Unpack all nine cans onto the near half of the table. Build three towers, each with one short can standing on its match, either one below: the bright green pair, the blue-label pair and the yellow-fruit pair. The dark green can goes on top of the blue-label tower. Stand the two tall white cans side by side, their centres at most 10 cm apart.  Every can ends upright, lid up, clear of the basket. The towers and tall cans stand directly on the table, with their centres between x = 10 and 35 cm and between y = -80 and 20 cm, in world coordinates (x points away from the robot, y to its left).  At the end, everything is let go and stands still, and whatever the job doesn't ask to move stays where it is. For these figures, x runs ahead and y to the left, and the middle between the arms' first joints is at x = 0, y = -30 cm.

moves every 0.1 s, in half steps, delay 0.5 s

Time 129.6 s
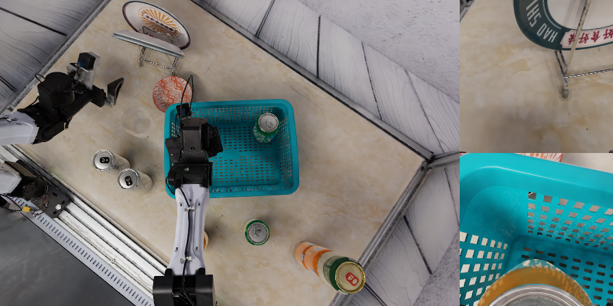C579 R472723301484582555597501526085 L412725350542548577586506449088

hold
hold
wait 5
R500498500500500500465
R500498500500500500465
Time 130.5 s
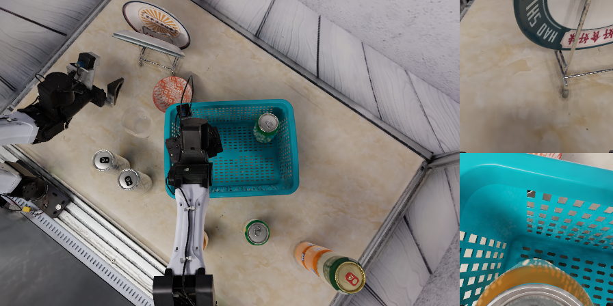C579 R472723301485582555597501526085 L412725350542548577586506449088

R500498500500500500483
R502498499500500500485
R502498499500500500485
R502498499500500500485
R504464494504498501490
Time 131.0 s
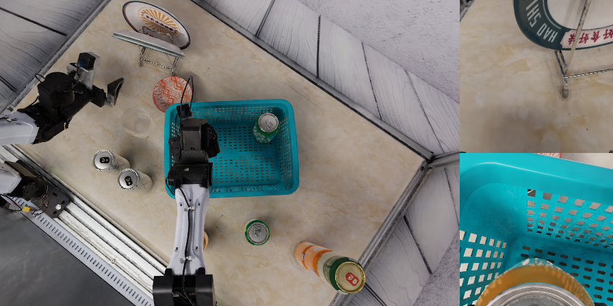C579 R473723301485582555597501526066 L412725350542548577586506449088

R505432490507498502490
R514400461507498502490
R521368436509496501490
R527342423515494501490
R523362450520496502490
R522374446518494503490
R520394432511494503490
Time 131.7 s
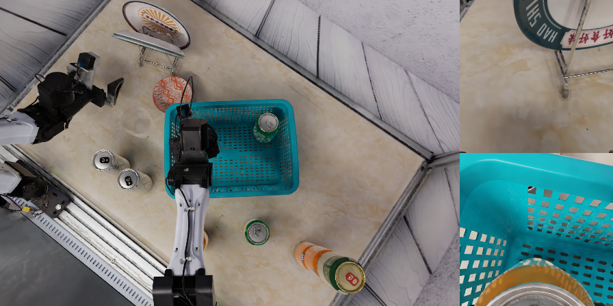C579 R473723298485584552597502526066 L412725350542548577586506449088

R524394408508492504490
R524396401509494503490
R519404407513492502490
R515424413511492503490
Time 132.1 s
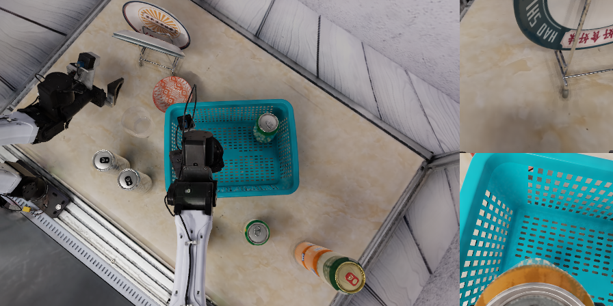C579 R477706288486582555597500526066 L412725350542548577586506449088

R506448441508490504490
R506458441508492504490
R506460437509492503490
R511456418509492503490
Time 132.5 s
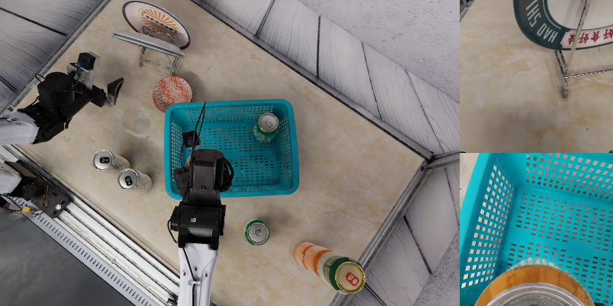C579 R482695273486583554597500525066 L412725350542548577586506449088

R507450439511492503490
R503452440513492502490
R502464436511490503490
R505470420509490503490
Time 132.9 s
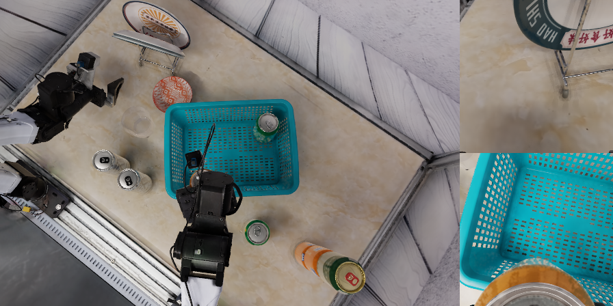C579 R484693262485585551596501527066 L412725350542548577586506449088

R502468438511492503490
R495474442511490503490
R493482448512488504490
R494486445510490505490
